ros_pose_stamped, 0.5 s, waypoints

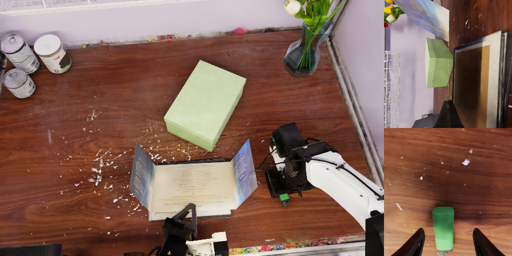R 242 -237 24, 4 -3 -100, 23 -97 4, 62. L 167 12 91, 89 -33 -30, -34 -5 -94, 1. Camera 9 -6 874, 43 2 -90, 1 -100 -2
right_pose: {position: {x: 0.2417, y: -0.2372, z: 0.0236}, orientation: {x: 0.993, y: 0.115, z: 0.017, w: 0.019}}
right_gripper: {position: 0.0624}
left_pose: {position: {x: 0.1667, y: 0.0121, z: 0.0905}, orientation: {x: -0.516, y: 0.621, z: -0.510, w: 0.296}}
left_gripper: {position: 0.0014}

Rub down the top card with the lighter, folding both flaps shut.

right_pose: {position: {x: 0.2328, y: -0.2346, z: 0.0213}, orientation: {x: 0.993, y: 0.121, z: 0.000, w: 0.001}}
right_gripper: {position: 0.0629}
left_pose: {position: {x: 0.1775, y: 0.0222, z: 0.0738}, orientation: {x: -0.515, y: 0.619, z: -0.495, w: 0.325}}
left_gripper: {position: 0.0000}
